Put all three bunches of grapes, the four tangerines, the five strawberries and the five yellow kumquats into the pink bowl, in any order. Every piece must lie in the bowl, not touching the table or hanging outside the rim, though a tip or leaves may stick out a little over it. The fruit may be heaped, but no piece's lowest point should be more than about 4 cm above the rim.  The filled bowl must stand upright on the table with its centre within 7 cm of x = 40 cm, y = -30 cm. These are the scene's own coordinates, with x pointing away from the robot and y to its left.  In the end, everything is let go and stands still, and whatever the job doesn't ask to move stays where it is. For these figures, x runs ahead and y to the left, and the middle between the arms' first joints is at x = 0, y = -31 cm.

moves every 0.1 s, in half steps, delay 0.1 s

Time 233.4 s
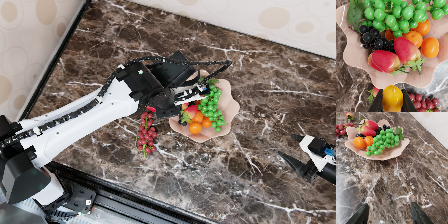C574 R585650267441554560563484576058 L511653299529595514516509402022

L573518472505506507500
L572526473505506507500
L568544476505504507500
L561554481505504507500
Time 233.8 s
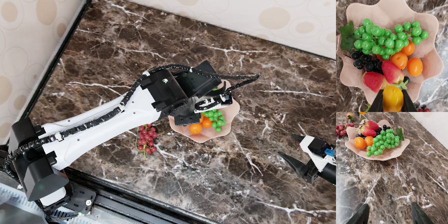C574 R585650267441554560563484576058 L524652294530594514509512401022

L543554488505500507500
L533554498504498505500
L531550506506498501500
L530548508507498499500
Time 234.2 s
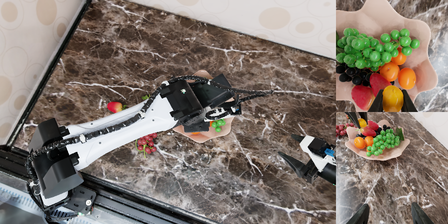C574 R585650267441554560563484576058 L529658290527595513506512401022

L528550504507498499500
L522550501
L514554499
L507558499
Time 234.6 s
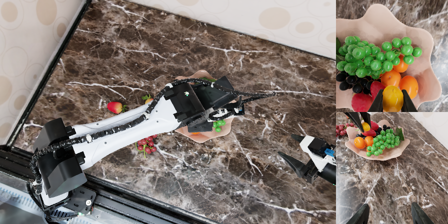C574 R585650267441554560563484576058 L532659291530594515506514401022

L505562498502496505500
L505562498502498505500
L506558497502498505500
L505552498502498505517
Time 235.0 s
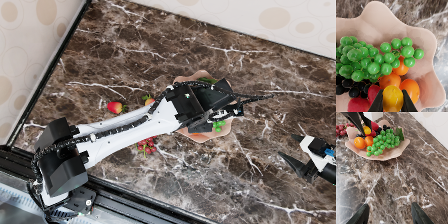C574 R585650267441554560563484576058 L532662291530594515506514401022

L505546498502498505517
L504544497502498505510
L502544497501498507500
L502544497501498507500
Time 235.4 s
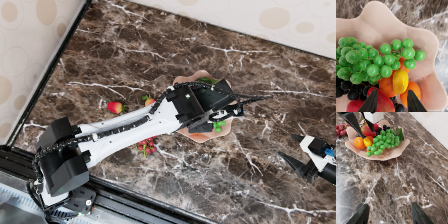C574 R585650267441554560563484576058 L533663292531594516506515401038

L500538496499498506500
L499524497
L502504501
L503496502
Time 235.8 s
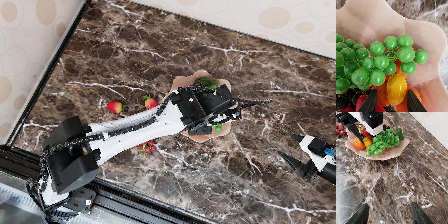C574 R585650267441554560563484576058 L533669291527595515506514401038

hold
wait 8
L495472502
L488444500
L470426504499504502500
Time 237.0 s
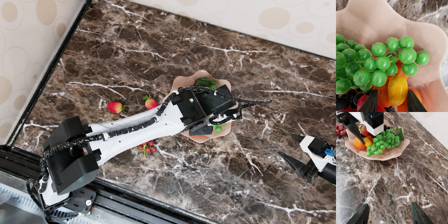C574 R585650267441554560563484576058 L533668291527595516506514401038

L456410510498506503500
L431416512499510506500
L414424519499512506500
L401446518498514508500
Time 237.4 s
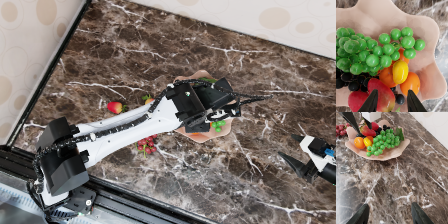C574 R585650267441554560563484576058 L527659293525596515504514401038

L395470513494516510500
L394494505492518514507
L397504505490520513507
L400506504491520511508
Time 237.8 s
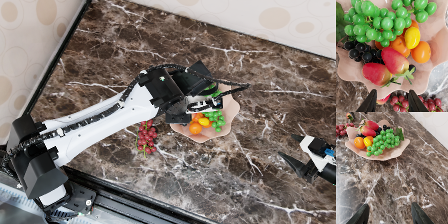C574 R585650267441554560563484576058 L514657296521597512499513401043

L401502505492520510505
L404502504493522508507
L404504504493522508500
L405506502493522508506
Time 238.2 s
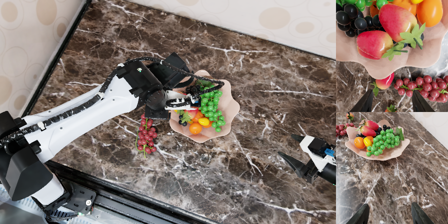C574 R585650267441554560563484576058 L499659298516598508492510401052

L407508503492522510500
L408508501492522510505
L406508501492522510500
L402510499492520510500
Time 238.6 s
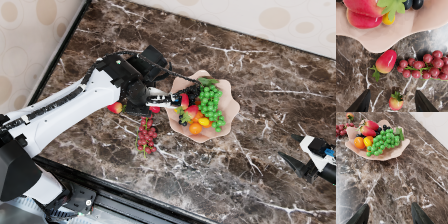C574 R585650267441554560563484576058 L486662302511599505485507401059

L403510497491520509500
L411508496491520509500
L421506495491520509500
L432506490492518507500
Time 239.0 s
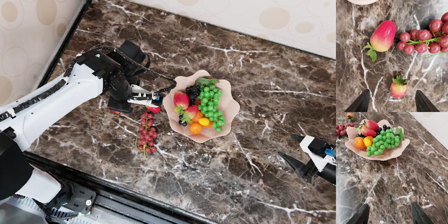C574 R585650267441554560563484576058 L472665304507600502479504402059

L451500485493514505500
L456500485494512506500
L460498485495510504500
L458500486494508506500
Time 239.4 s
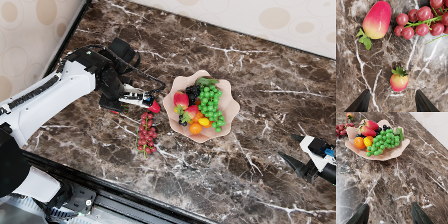C574 R585650267441554560563484576058 L467666305505600501473502404059

L459498487495508504500
L463498489495508504500
L464498487494506503500
L464498487494506503500
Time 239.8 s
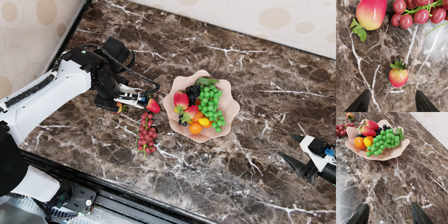C574 R585650267441554560563484576058 L463667306503600500471501404059

L465498485494506503500
L471498482494504503500
L477496480494504503500
L481496480494502503500
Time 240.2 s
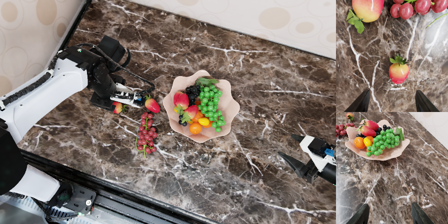C574 R585650267441554560563484576058 L460667306503600500470501405059

L483494481495502502500
L483494481495502502500
L483494481495502502500
L485496482
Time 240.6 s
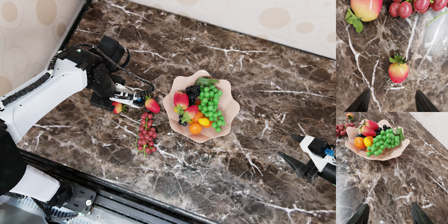C574 R585650267441554560563484576058 L460667306503600500469501405059

L492498486
L496500491
L500500496
hold
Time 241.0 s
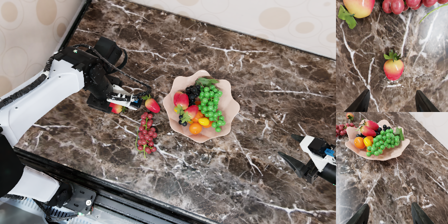C574 R585650267441554560563484576058 L458667305502600498468499405059

hold
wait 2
L502522501
L502544501500502500500
L503564502
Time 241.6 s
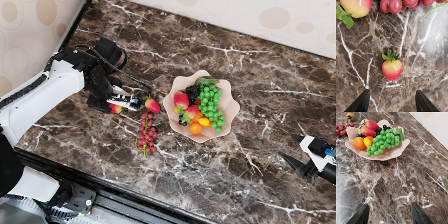C574 R585650267441554560563484576058 L458668303501600497468498405059

L508572511503504499500
L510574515
L510574515503506499500
L511560517504504500500
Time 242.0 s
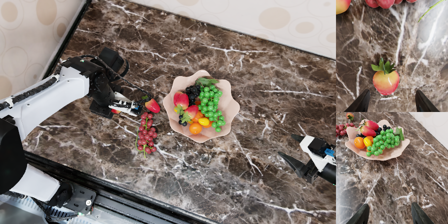C574 R585650267441554560563484576058 L457677302501600496467496406059

L511548517504504500500
L510532515504504500495
L507522513503502499495
L505518507502502501494
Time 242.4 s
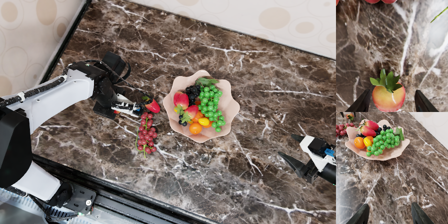C574 R585650267441554560563484576058 L458682303501600497466498406056

L503518504501502503494
L503518502499502502494
L501518503499502502494
L501514503499502502494
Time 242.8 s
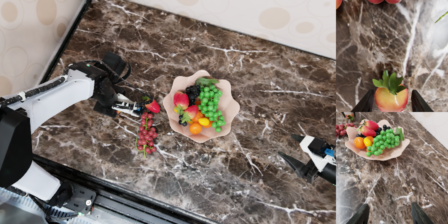C574 R585650267441554560563484576058 L458683304502600498466499406048

L502510501499500502494
L502504501501500503494
L500500500502500501494
L500500500502500501494
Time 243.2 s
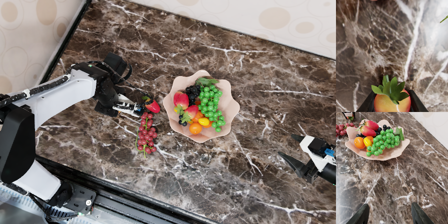C574 R585650267441554560563484576058 L458684304501600497466498406040

L500500500500500500494
L500498500500500500495
L500498500500500500507
L500476500
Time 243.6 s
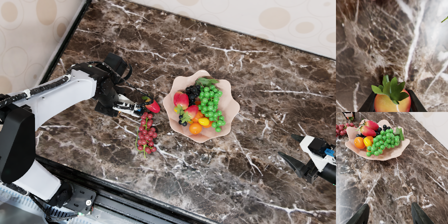C574 R585650267441554560563484576058 L458684304501600498466498406038

L500454500
L500422500
L503390504
L503404506
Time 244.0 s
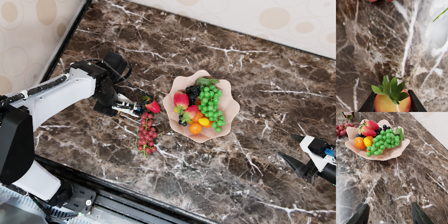C574 R585650267441554560563484576058 L458678305500600497466498406038

L500436500
L496470491
L496482491
L499482497
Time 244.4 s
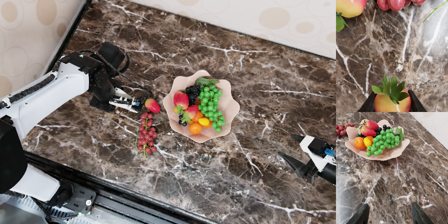C574 R585650267441554560563484576058 L458673305501600498466498406038

L502482501
L503484504
L503484506
L503486506
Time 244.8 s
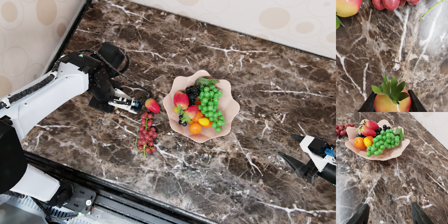C574 R585650267441554560563484576058 L458672304500600497466497406038

L503492504
hold
hold
hold
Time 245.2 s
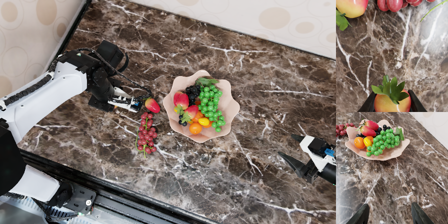C574 R585650267441554560563484576058 L458670305501600498466499406038

L524492502499494497500
L549482502501488494500
L571474503501480489500
L580476501500476488500
L579482498497472489500
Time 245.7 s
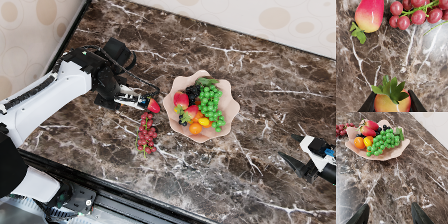C574 R585650267441554560563484576058 L465665305504600502468503405038

L577486497494470490500
L577490497492468489500
L576490499492468489500
L578488500492468489500
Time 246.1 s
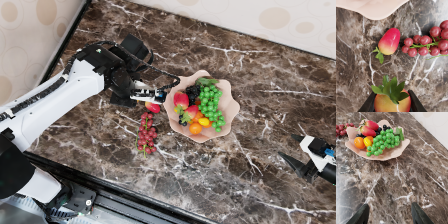C574 R585650267441554560563484576058 L478660306510599505479507402038

L578488500494470490500
L580488501494470490500
L578488500494470490500
L579490502494468490500
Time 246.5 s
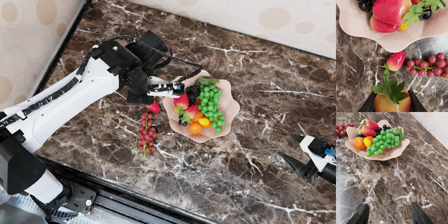C574 R585650267441554560563484576058 L493654306516598507492509401038

L579490502494468490500
L580494503494468490500
L582496504495468488500
L583504507497468489500
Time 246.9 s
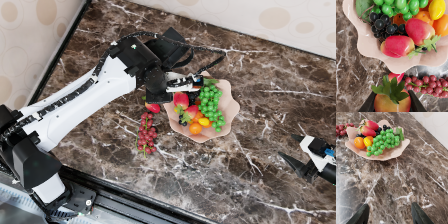C574 R585650267441554560563484576058 L504649306521597510504509400038

L583510507497468489500
L583522512499468490500
L584532514499468490500
L575550517499470493500
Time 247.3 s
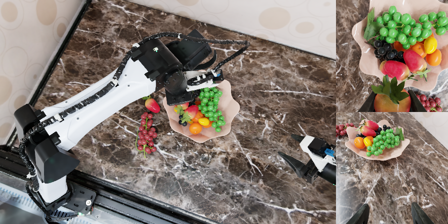C574 R585650267441554560563484576058 L517648306525596512516508402038

L567560519502474492500
L550554521504480493500
L539552524505484491500
L530552524506488494500
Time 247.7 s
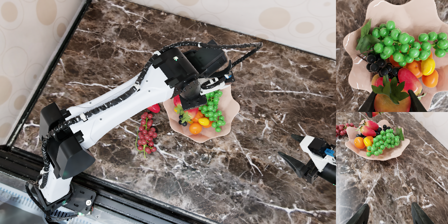C574 R585650267441554560563484576058 L525653305526596513526506404038

L525560521505490496500
L521562516504492497500
L519558515503494499500
L517552514
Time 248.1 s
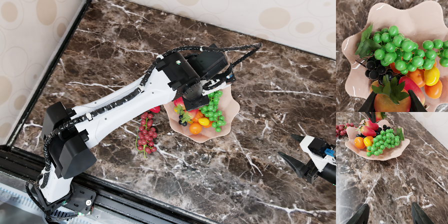C574 R585650267441554560563484576058 L527657306528595514529506405038

L516550516
L514552512
L512556511
L510554510
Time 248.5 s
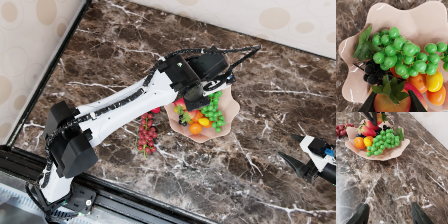C574 R585650267441554560563484576058 L528659307529595515530506405038

L510548510502496501517
L510540510503496499517
L510536510503496499510
L509536509
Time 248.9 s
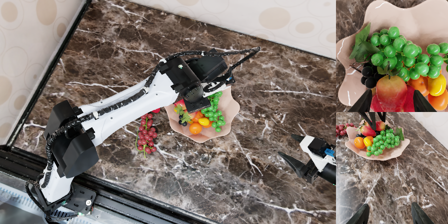C574 R585650267441554560563484576058 L528661307529595515530506405054

L509534509
L507530508
L503522506
L503508504
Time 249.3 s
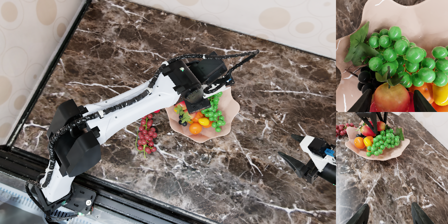C574 R585650267441554560563484576058 L529665308528594516531507405054

hold
hold
hold
hold
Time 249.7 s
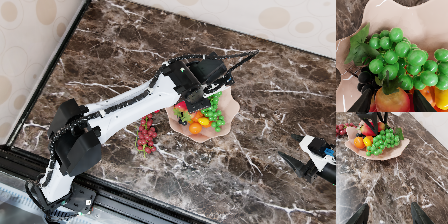C574 R585650267441554560563484576058 L529665308529594517532507405054

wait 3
L493476496
L490450492499496502500
L476430482498486499500
L463410472499474497500
L445408463501462494500
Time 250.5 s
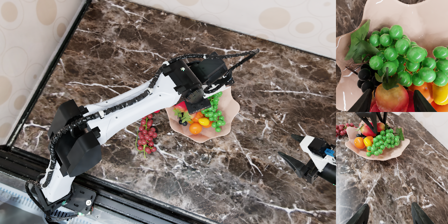C574 R585650267441554560563484576058 L528664307526595516534506406054

L432406453502454492500
L424424451501448489513
L427444455501444489513
L427464458501442489517
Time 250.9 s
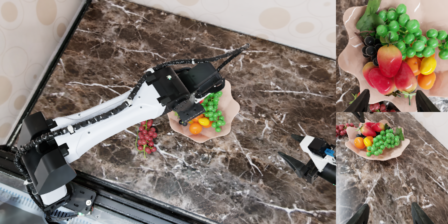C574 R585650267441554560563484576058 L519656299523595520553505415063

L434468463504440489511
L435470464506440485516
L436470467508438486510
L436474467509438484512
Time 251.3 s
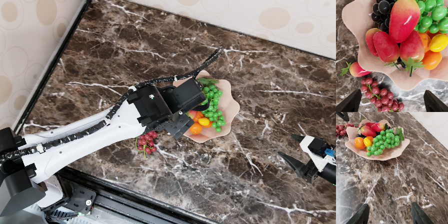C574 R585650267441554560563484576058 L507657291517596524573504432085

L436476467508438486507
L438480468508440486500
L444478473507446488500
L452480480506454490500
